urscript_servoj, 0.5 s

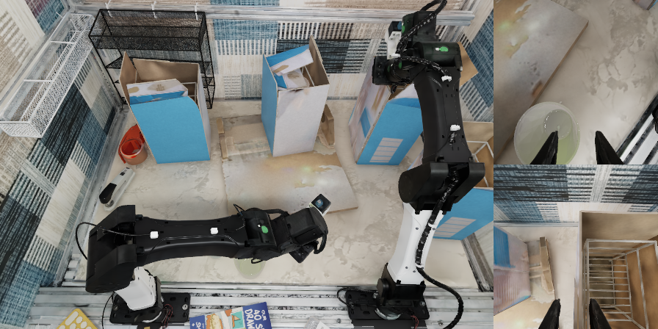R joints -1 120 143 -70 0 0, 523 -323 311, 68 -3 -73, -4 -100 0, 26. L joints -77 93 69 -31 -17 -22, 143 -91 138, 40 -47 -79, -76 -65 0, 35. Camera -138 40 861, 56 1 -83, -1 -100 -2
servoj([-0.0214, 2.0882, 2.4947, -1.2138, 0.0036, 0.0019]) # right
rq_move(185) # right
servoj([-1.3428, 1.6251, 1.2110, -0.5403, -0.3053, -0.3877]) # left
rq_move(159) # left

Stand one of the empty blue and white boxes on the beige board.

servoj([-0.0222, 2.1215, 2.5177, -1.2258, 0.0080, 0.0087]) # right
rq_move(184) # right
rq_move(156) # left
